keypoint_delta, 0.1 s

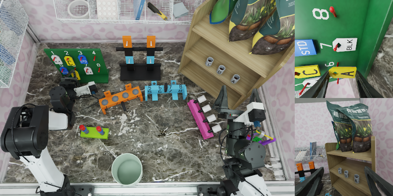R 287 570 276, 9 -34 94, 99 11 -6, 94. L -327 818 466, -1 25 97, 1 97 -25, 56. Camera 896, 0 91 40, 100 -1 0

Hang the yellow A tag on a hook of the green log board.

R500500500 L500501499499496501499508500
